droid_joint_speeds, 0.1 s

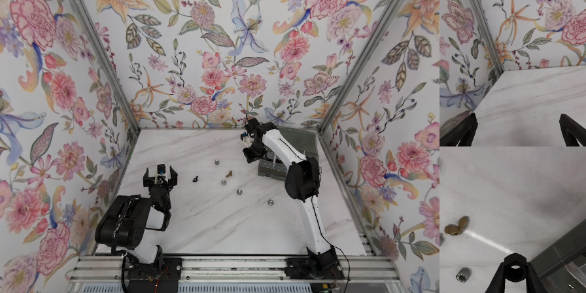R joints 23 139 131 -74 -4 -4, 458 -97 83, 9 12 -99, 46 -89 -6, 22. L joints -7 91 11 77 -23 12, 361 329 143, 96 29 -5, 27 -94 -23, 95. Camera -126 57 890, 64 0 -77, 0 -100 0

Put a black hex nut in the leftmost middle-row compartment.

[-0.28, 0.03, 0.13, -0.06, 0.08, 0.97, 1.00, 0.00, 0.00, 0.00, 0.00, 0.00, 0.00, 0.00]
